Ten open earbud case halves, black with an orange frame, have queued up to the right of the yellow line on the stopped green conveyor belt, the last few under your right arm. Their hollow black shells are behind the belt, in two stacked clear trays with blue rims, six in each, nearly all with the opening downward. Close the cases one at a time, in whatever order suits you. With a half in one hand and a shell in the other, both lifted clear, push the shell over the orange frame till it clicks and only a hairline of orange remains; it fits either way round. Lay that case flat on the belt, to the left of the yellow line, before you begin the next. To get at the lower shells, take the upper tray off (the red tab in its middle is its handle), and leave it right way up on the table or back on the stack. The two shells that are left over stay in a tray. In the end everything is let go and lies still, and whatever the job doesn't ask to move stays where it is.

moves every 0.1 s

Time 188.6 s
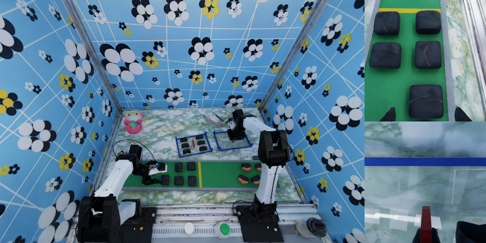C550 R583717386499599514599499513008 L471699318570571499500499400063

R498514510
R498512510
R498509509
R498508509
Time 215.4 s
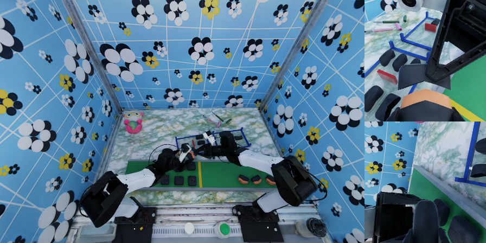C550 R516688348408538514540589522024 L509694345575541553558499418052

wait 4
L501497501501500499490
L502495502
L503494503502501498490
L503492504
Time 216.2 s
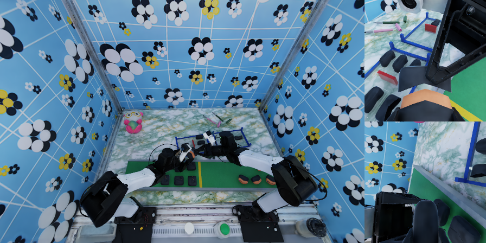C550 R516688348408538514540589522024 L509693345575541553558500418052

L503493503
L504492503
L505494503502501499490
L504497503
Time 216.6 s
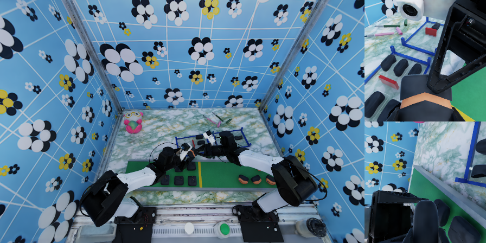C550 R516688348408538514540589522024 L510691346575539553558500418052

L506498503504501495490
L507498503506500490490
L508497503508500488490
R499499497 L507495503509500487490
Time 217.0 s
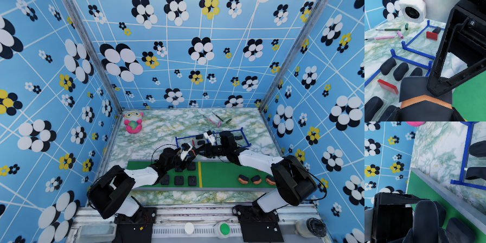C550 R517689350410539516542588521024 L512693348577534555558499419052

R498497495500497502490 L505492501508500490490
R497496494500496502490 L504491499506501492490
R496496492500496502490 L502491498505501495490
R496496492500496502490 L502491497504501496490
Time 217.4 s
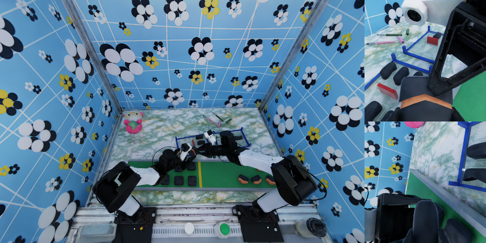C550 R518690350410540517543588521024 L513693349578529556559499419052

R496497493500496502490 L502491497504501496490
R496497493500496502490 L502491497504501496490
R496497494500497502490 L502491498504501496490
R497498495 L503492499503501497490
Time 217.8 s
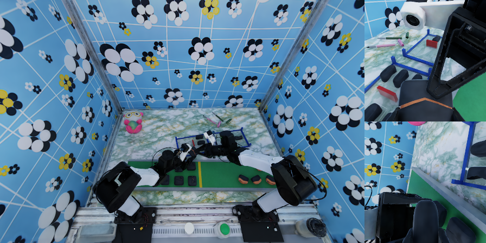C550 R517689349409538515541588522024 L513692348578526556558499419052

R498499496 L502495500
R499499497 L502496500
R499499497 L502496500
R499500497 L502496500
R499500498 L502497500
R499500498 L502497500
R499500498 L502497500
R499500498 L502497500
R499500497 L502497500
R499500497 L502497500
R499500498 L502497500
R499500498 L502497500
R499500497499500500516 L502497500
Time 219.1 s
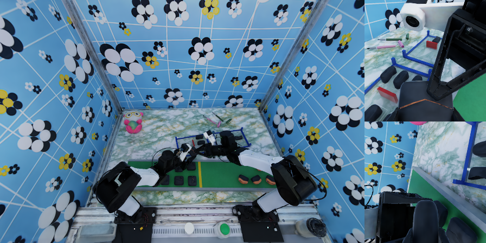C550 R517689349409538515540589523024 L513692348579525556558500419052

R499500498499500500516 L502497500
R500500499499500500511 L501498500
R508503512500506498500 L499503501
R510504515501508497500 L498506500498500502490
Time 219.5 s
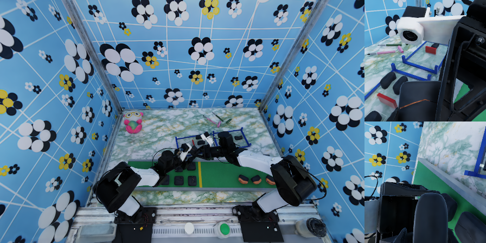C550 R514688345407536507536590524038 L514689348580521556558500418052

R508504513501507497500 L498507500498500502490
R509503513501507497500 L499507500498500502490
R510501513501506497500 L499506500498500502490
R513496514501504498500 L499505500
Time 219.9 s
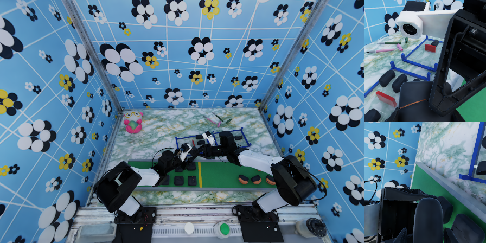C550 R516688347407536511538590523038 L514691348580523556557500418052

R517492515501503498500 L499502500
R520491512499505495500
R521492507498507491500
R524499499495510486528 L491501500499504507490
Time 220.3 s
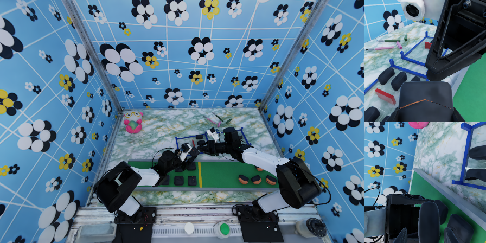C550 R522684351409539516542589520045 L513692348580525555557499418052

R528506498494514482528 L481502500498508514490
R533515495492516479515 L468503500498512519490
R536519493491517477500 L461505495498515521490
R530519495493513481500 L470513489496514518490
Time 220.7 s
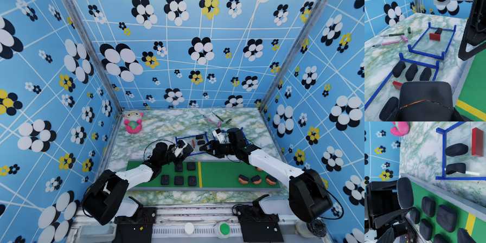C550 R529685349419553525557582509066 L503689351578536551552507415052

R531519493493513480500 L470522482494517518490
R533520491494513479500 L467524479494519518490
R531517490495512481500 L468518482496517515490
R534517486495512479500 L467514479497519515490
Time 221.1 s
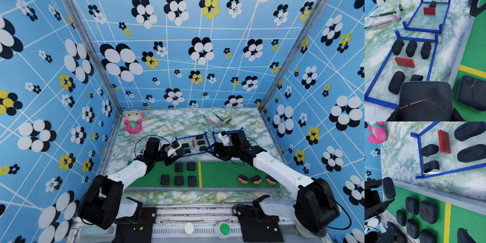C550 R537687347431565531569573500066 L492694350576551540540510409052

R539521482493513477500 L467516473497522515490
R534522484493511480500 L474514475497519512490
R536524479492512478500 L473514472494520510490
R540527474491513476500 L471516467491522510490
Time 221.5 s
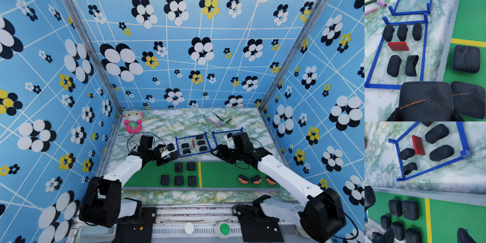C550 R545689343446576536579561491066 L483697347574561528525514404052

R535525476492511479500 L476512472491518507490
R539525474492512478500 L476515468489519507490
R542527473491513477500 L477518462486521506490
R538525475491511479500 L480516466486518505490
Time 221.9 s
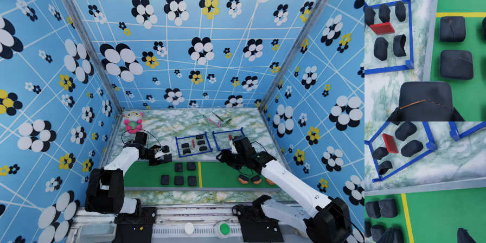C550 R553692337462584538586548481066 L474700345570570514509510401052

R541526473491512478500 L488516470489513502490
R544528471492512476500 L498515473492509500490
R541527471492511478500 L500514478493505499490
R544526471492511477500 L500518481493503498490
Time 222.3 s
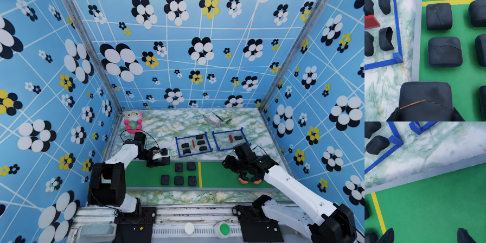C550 R562697331478590537590533471066 L472703342569572507501508400052

R545525472493512477500 L501522481492502498490
R544525472493511477500 L501522483493501498490
R536519478494509481500 L501516484494501498490
R533516481495508482500 L501511485494501498490
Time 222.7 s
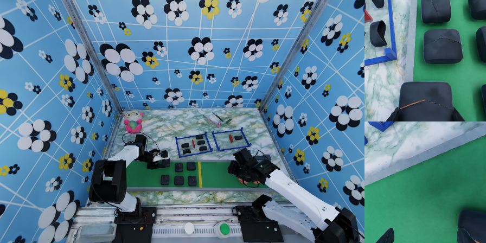C550 R570702325493593535591520463066 L472708341569572506500507400052

R531515482495507483500 L501509486494501498490
R530515481495506484500 L501510484493501498490
R529514482495506485500 L501510483493501498490
R526512484495505486500 L501510483493501498490
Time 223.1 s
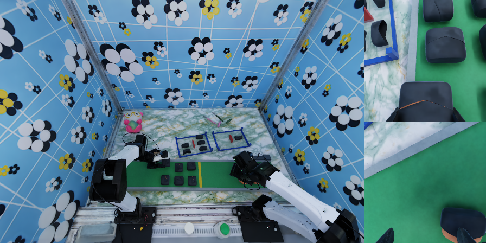C550 R574704322501594534590514459066 L472708342569572506500508400052

R525511485495504486500 L501509482492501498490
R524510486496504486500 L501509482492501498490
R524510486496503487500 L501509482492501498490
R524510485496503487500 L501508482492500498490
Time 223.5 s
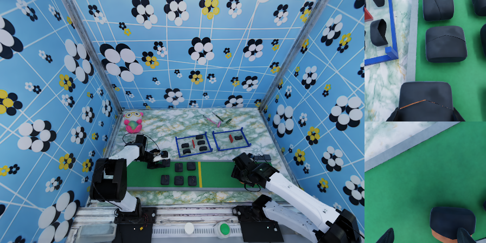C550 R576705321506594533590510457066 L472709342569572506500508400052

R522509487496503488500 L501508482492500498490
R520507488496503488500 L501508482492500498490
R517506490496502489500 L501507482492500498490
R516506490496502490500 L501505484493500498490
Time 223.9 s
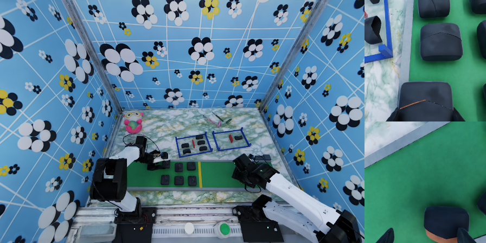C550 R577706320508594533589508455066 L472711340569572504500506400052

R516506491496502490500 L501502489495500498490
R516506491496501490500 L501500494497500499490
R514505492496501491500 L500499496
R510503495498500494500 L500500498
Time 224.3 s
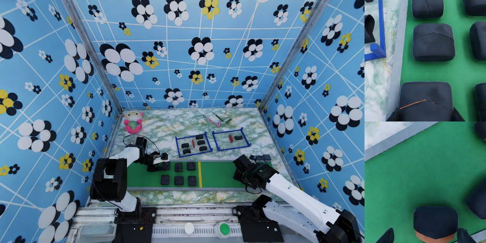C550 R580706318514594531589502454066 L472711338570571502500502400052

R506502497499500497500
R503501499
hold
hold
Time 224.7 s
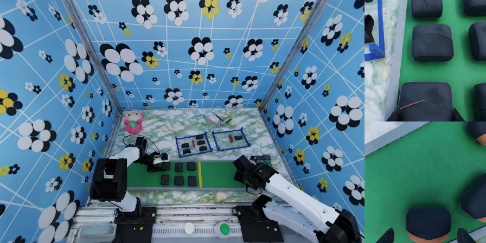C550 R581707318516594530589499454066 L472711338570571502500502400052

hold
R502500504 L500500500500500500514
R505500507 L500500500500500500511
R504508506 L500494500500500500508
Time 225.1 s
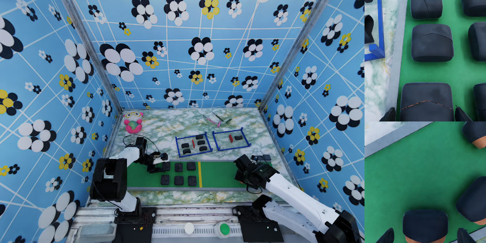C550 R583707318517594530588499453066 L472711337570571501500502400063

R499516505 L500488500
R496516503 L500480501
R495510504 L500474504
R494504506502499503500 L500471506503500500500
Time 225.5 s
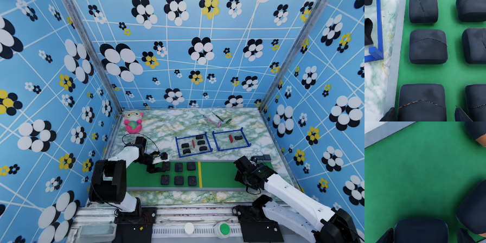C550 R584711318518594529589497454066 L472707337570571500500500400063

R494503505501499503500 L500475505
R495503504 L500479503
R495503503 L500482503
R495503502 L500482504
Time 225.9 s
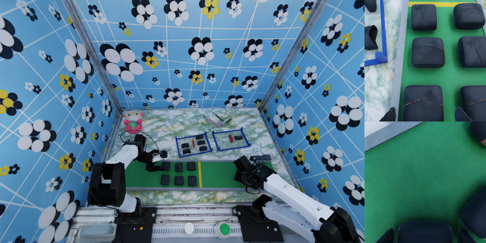C550 R584712319518594530589498455066 L472703336570571500500499400063

R496503502 L500482505503500500500
R496503501 L500482505503500500500
R496504501 L500485505504500500500
R496504502 L500488505503500500500
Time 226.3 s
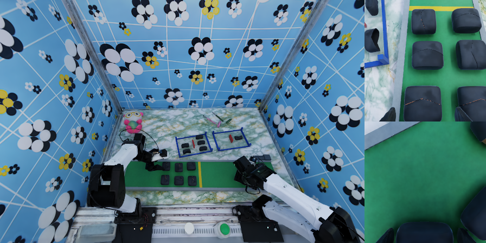C550 R584713319518594530589497455066 L472701336571571499500499400063

R495503502 L500490505503501500500
R495502502 L500491506504500500500
R496502502 L500491507504500500500
R496501502 L500492506504500500500
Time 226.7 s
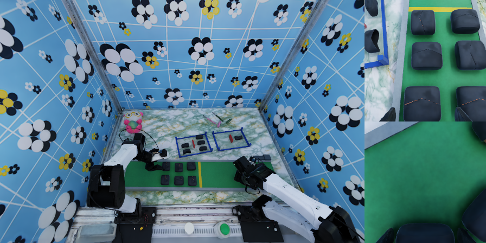C550 R584713319518594530589498455066 L472700336571571499500499400063

R496501501 L500493506503500500500
R496501501 L500495504
R497501500 L500497502
R498501500
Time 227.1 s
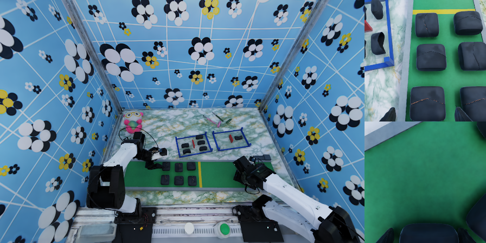C550 R583713319516594530589499455066 L472699338571571501500502400063

hold
hold
hold
hold
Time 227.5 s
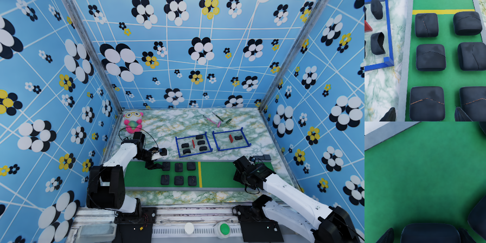C550 R582713319515594530589500455066 L472699338571571501500502400063

R500500500500500500472
R500500500500500500472
R500500500500500500486
R500500500501500500487
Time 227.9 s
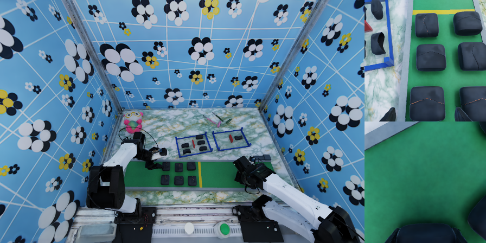C550 R582713319515594530589500455052 L472698338571571501500502400063

R500500500501500500487
R500500500500500500487
R501495499
R501490500
R500480500
R500471500
R493469502500493499490
R488472501499486499490
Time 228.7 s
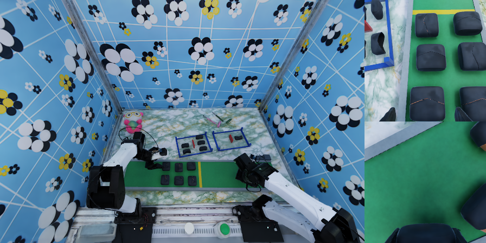C550 R582707320515594530590499457052 L472698338571571501500502400063

R483481499498479499490
R478486499497475499490
R474490499496472500490
R472491501497471500490
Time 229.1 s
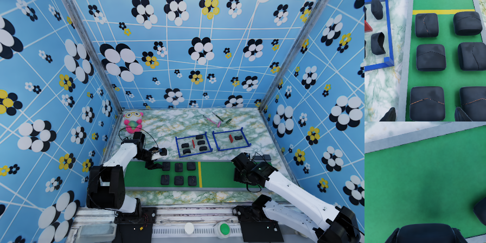C550 R576704319509595530598497480052 L472698338571571501500502400063

R470491502497471501490
R468491504498471502490
R466490506500471504490
R465489506501471505490
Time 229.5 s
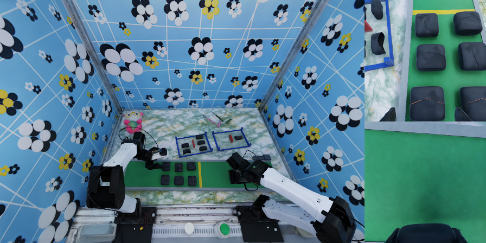C550 R569705318503597525600495508052 L472698338571571501500502400063

R464490506501470505490
R463490506501470505490
R462491507502470505490
R462490507503470506490
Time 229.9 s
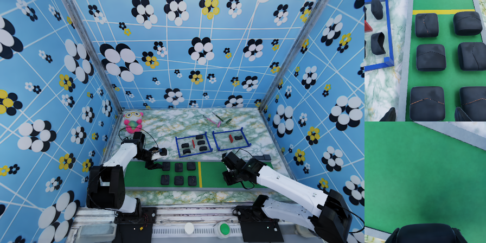C550 R560705319494597523593497536052 L472698338571571501500502400063

R462490507503470506490
R461490507504470507490
R460490507504469507490
R460490506505469507490
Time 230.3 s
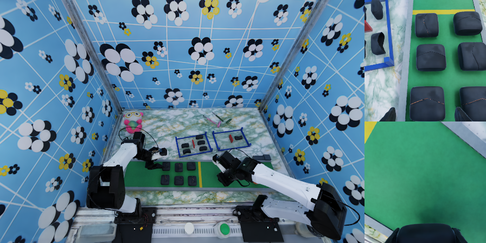C550 R552706319486597520580499560052 L472698338571571501500502400063

R460490506505469507490
R460491506505469508490
R462495505504469507490
R462499504504469507490
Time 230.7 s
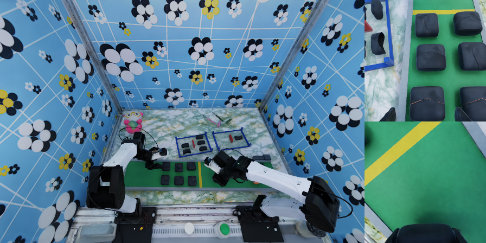C550 R544708320479597516560500580052 L472698338571571501500502400063

R465502502504470507490
R467503501504470507490
R473503502504478507490
R480505501503486506490
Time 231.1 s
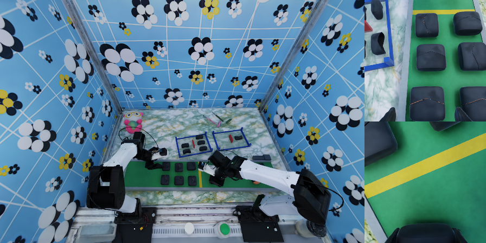C550 R539711320475596511540500592052 L472698338571571501500502400063

R485504501502492505490
R490505499501495504490
R491502499501497504490
R492500498500497503490
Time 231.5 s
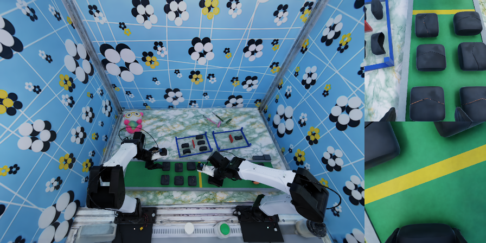C550 R537713320472595512536499593052 L472698338571571501500502400063

R492498499500498503517
R492498498500498503517
R492498498500498503513
R493499497500498503500
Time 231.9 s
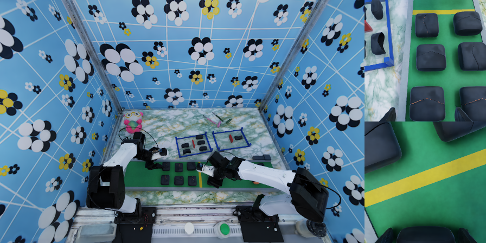C550 R536713320471595512535499594068 L472698338571571501500502400063

R495499498
R497499498
R498493499
R499487500
